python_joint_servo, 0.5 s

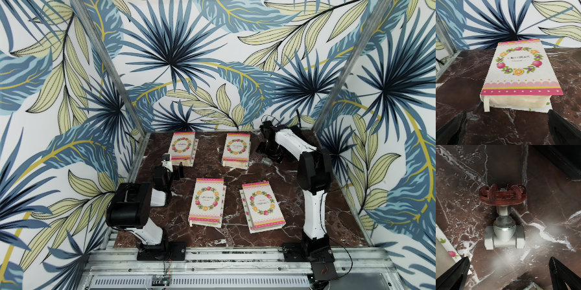R joints 15 123 105 -64 8 51, 437 -209 76, 14 -10 -99, -58 -81 1, 92. L joints 1 91 19 54 -1 2, 389 313 92, 95 3 -32, 2 -100 -3, 93. Camera -140 45 879, 64 3 -77, 1 -100 -3
right.servo_j([0.267, 2.147, 1.827, -1.124, 0.136, 0.886])
right.gripper.move(0.092)
left.servo_j([0.012, 1.582, 0.334, 0.945, -0.025, 0.040])
left.gripper.move(0.093)

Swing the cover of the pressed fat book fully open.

right.servo_j([0.274, 2.134, 1.843, -1.145, 0.127, 0.890])
right.gripper.move(0.093)
